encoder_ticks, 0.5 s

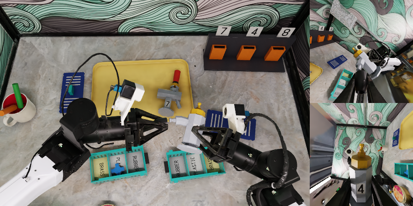R joints 22 44 20 33 -42 93, 208 -96 306, 43 89 13, 13 9 -99, 40. L joints -36 71 48 17 46 -32, 225 -17 316, 12 -99 -7, -79 -14 60, 24. Camera 3 2 901, 43 -1 -90, 0 -100 0
2301,2543,2279,2425,1574,3105,40,1636,2859,2591,2244,2573,1679,24

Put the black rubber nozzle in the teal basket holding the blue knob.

2298,2542,2280,2420,1593,3106,0,1644,2833,2574,2237,2588,1681,0
